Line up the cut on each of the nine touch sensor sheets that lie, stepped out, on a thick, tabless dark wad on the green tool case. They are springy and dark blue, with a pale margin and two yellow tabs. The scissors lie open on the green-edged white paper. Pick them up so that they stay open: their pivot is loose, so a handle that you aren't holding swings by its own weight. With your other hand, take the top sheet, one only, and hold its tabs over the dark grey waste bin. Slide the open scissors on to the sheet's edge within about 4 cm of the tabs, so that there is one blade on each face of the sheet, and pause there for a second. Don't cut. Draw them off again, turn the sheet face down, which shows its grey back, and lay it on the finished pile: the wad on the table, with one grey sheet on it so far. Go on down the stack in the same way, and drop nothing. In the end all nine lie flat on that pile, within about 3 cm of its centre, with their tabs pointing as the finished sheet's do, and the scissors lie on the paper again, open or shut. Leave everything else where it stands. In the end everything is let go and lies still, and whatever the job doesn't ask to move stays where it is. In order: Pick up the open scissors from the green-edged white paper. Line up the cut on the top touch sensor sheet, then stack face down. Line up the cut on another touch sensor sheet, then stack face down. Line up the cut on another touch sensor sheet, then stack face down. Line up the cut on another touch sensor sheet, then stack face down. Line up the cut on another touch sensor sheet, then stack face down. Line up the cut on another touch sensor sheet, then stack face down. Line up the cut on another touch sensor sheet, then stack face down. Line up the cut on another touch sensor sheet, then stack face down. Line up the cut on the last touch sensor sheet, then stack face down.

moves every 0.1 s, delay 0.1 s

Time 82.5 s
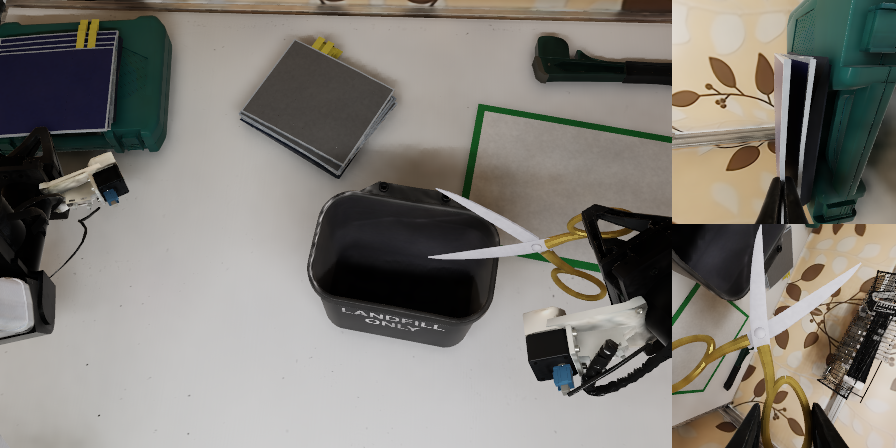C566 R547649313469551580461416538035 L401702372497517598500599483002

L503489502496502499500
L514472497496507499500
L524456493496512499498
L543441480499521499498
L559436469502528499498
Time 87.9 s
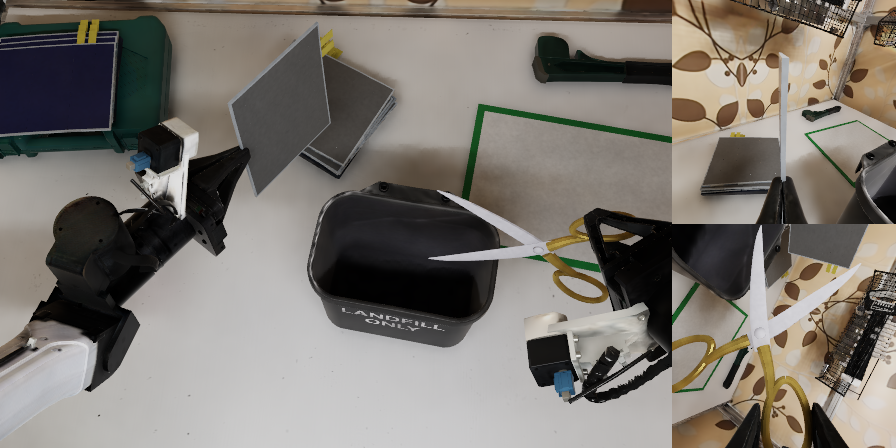C566 R547648312469550581461416537035 L470675349565508575575479437002

R500502500 L507508547457487432499
R500502500 L511513546460488432499
R500502500 L512518546462488433499
R500503500 L511527542469489442499
R500503500 L510534537475491450499
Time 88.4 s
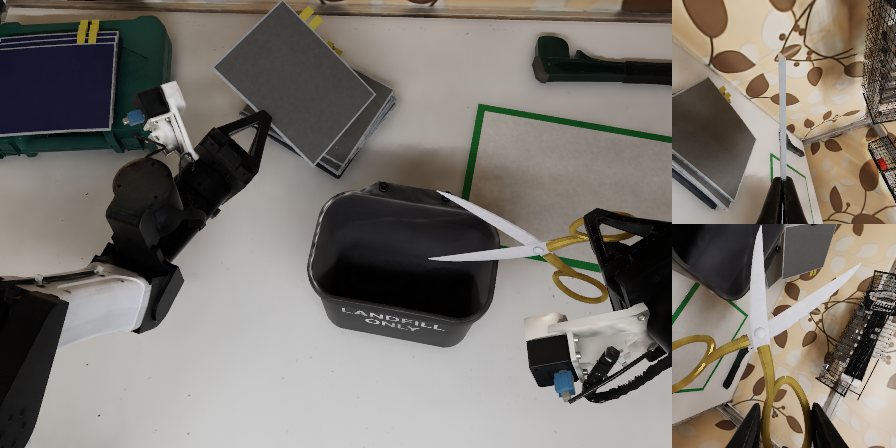C566 R547648312469550581461416537035 L475690369556511582532406491002

R500503500 L508535526485493466499
L507534518493496478499
L505524510498498489499
L505516507500499495499
L504508505
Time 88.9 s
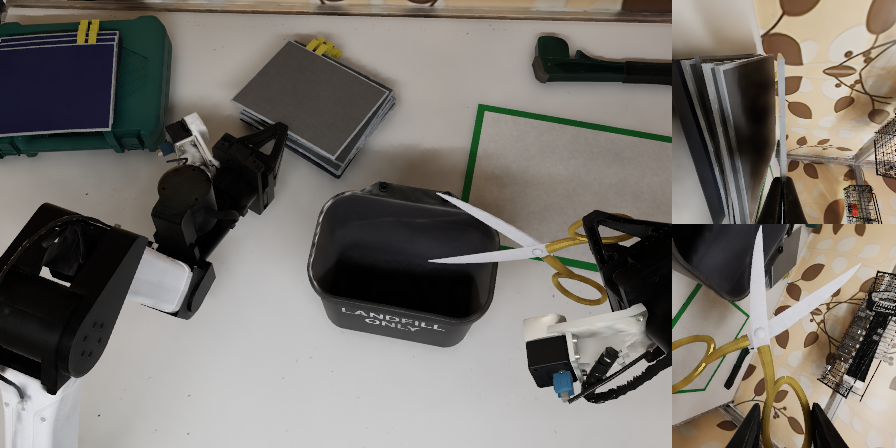C566 R547649312469551581461416538035 L476708374553514583509401511002

L504505504502500499499
L504506503
L503505503
L503504503500500500517
L503504502499500500517
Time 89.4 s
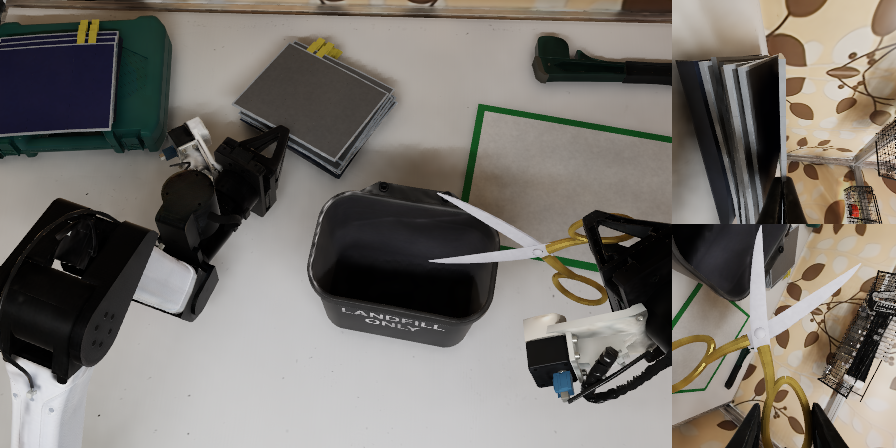C566 R547649312469551581461416538035 L476710375553513584508401510005

L503503502499500500513
L503503502
L503503502
L503503502
L503503502
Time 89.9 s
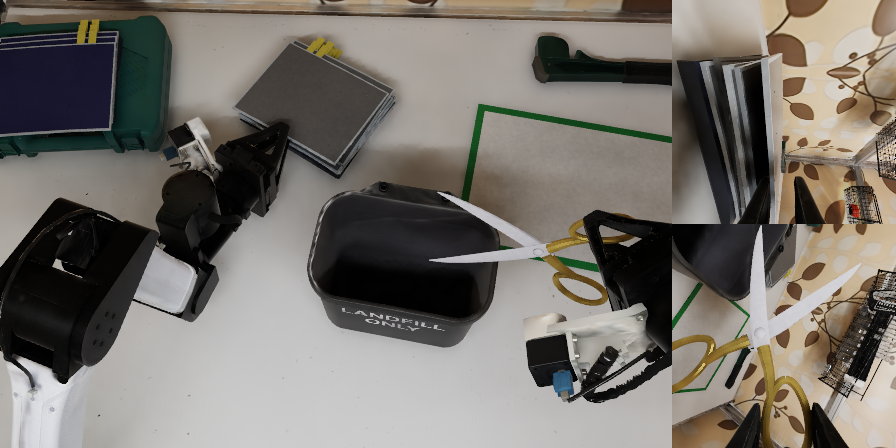C566 R547649312469551581461416538035 L476710375553513584508401510017

L502504501
L501503501
L500502500
hold
hold
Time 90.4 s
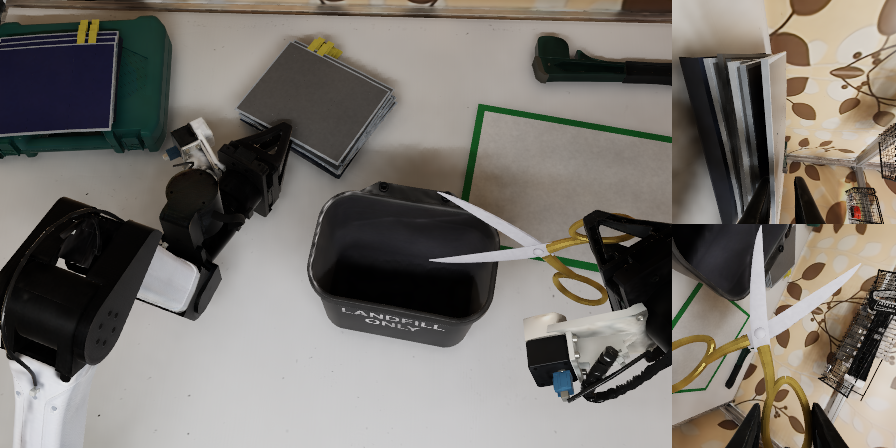C566 R547649312469551581461416538035 L477711375553514584508401511017

hold
L499512496482500510500
L497526491463501520500
L495508490471501520506
L492495488484502516506
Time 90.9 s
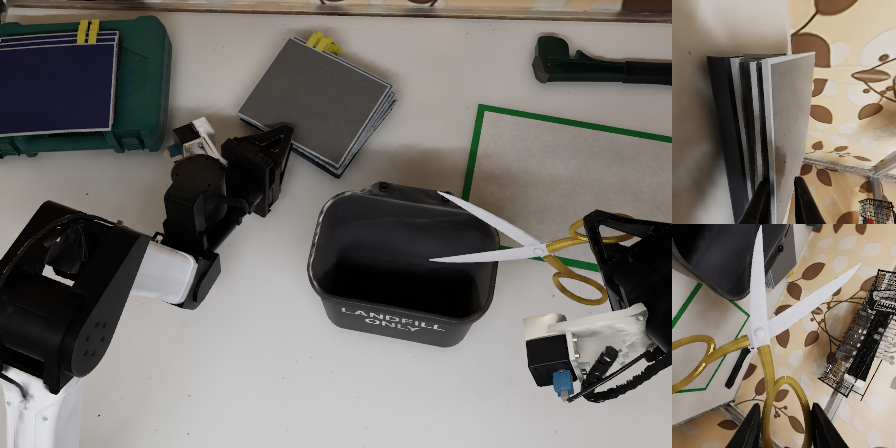C566 R547649312469551581461416538035 L478711377551533580517405528020

L479498468496504525505
L469495454503507534500
L461477449518512550505
L460455456533518560500
L456455471540521567500
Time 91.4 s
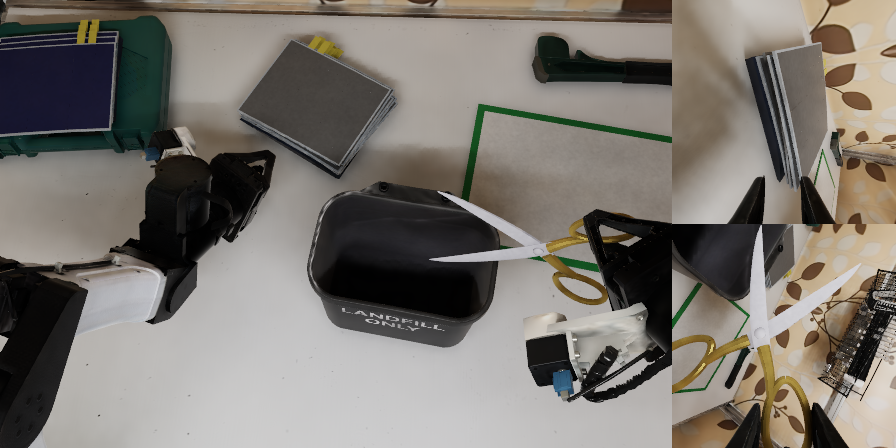C566 R547649312469550581461416538035 L469707361542546578556419517028

L450467482541521571500
L441480494539519574500
L437485499538517576500
L437483503537516577500
L439480505536516578500
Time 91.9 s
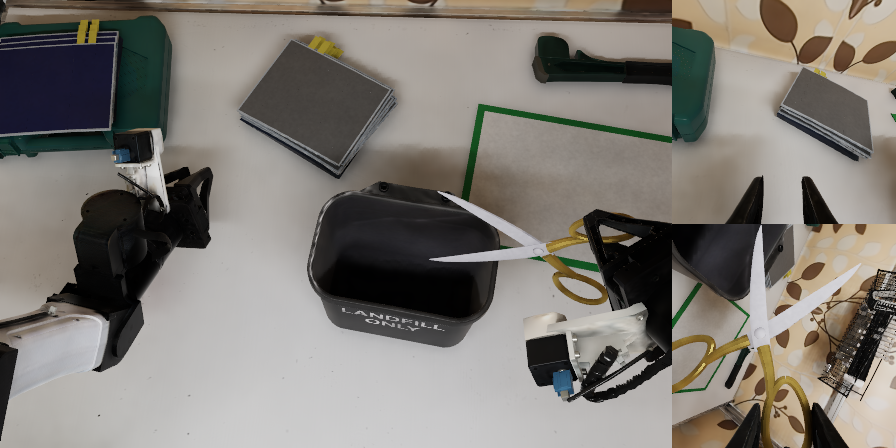C566 R547649312469550581461416538035 L449703357528540587596480478028

L439481507533515580500
L440487508528513581500
L440494508523510581500
L441495508519509581500
L444496510515506576500
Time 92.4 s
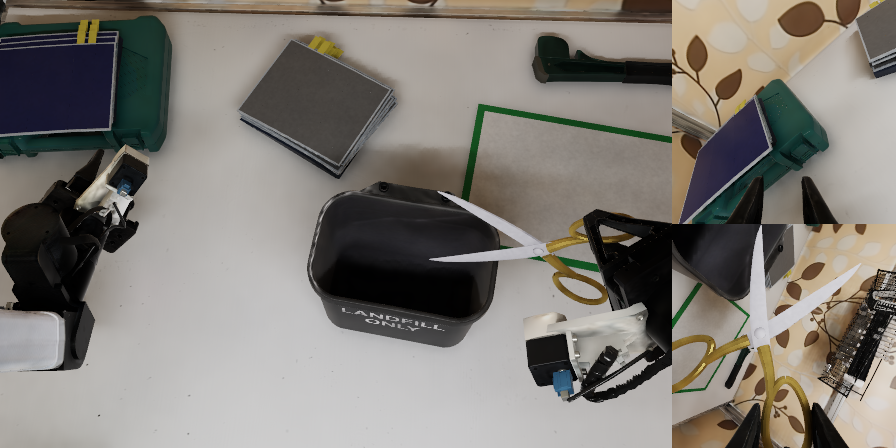C566 R547649312469550581461416538035 L422704362510527596566570474028

L447494513513505570500
L459492516510504554500
L467492516508502539500
L483491516506502522500
L492493517504502511500
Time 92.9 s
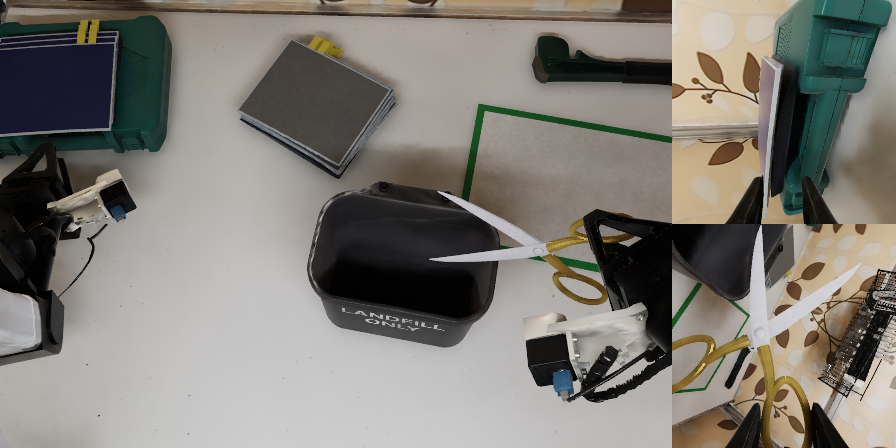C566 R547649312469550581461416538035 L403708368496520598506598480028

L497493517503502505500
L498494516502502502500
L499497511
L500500507500501500500
L501502502
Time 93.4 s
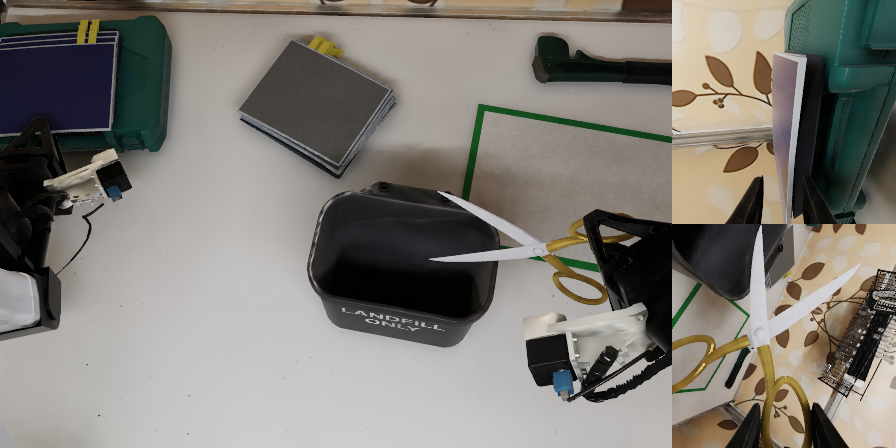C566 R547649312469550581461416538035 L401705375496515599500599485028

L500503500
hold
hold
hold
L500499500499501500488
